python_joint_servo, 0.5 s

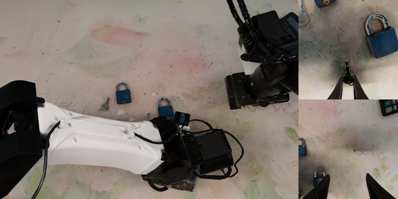R joints 22 79 55 -44 7 11, 294 -212 117, 38 2 -92, 14 -99 4, 68. L joints -74 112 73 -42 -17 -60, 155 -47 27, 32 -4 -95, -22 -98 -3, 19. Camera -117 -12 716, 56 2 -83, 2 -100 -1
right.servo_j([0.383, 1.381, 0.966, -0.775, 0.127, 0.199])
right.gripper.move(0.068)
left.servo_j([-1.285, 1.963, 1.269, -0.733, -0.299, -1.043])
left.gripper.move(0.019)

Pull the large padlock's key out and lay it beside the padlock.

right.servo_j([0.357, 1.393, 0.980, -0.737, 0.076, 0.158])
left.servo_j([-1.261, 2.027, 1.342, -0.708, -0.296, -1.015])
left.gripper.move(0.013)
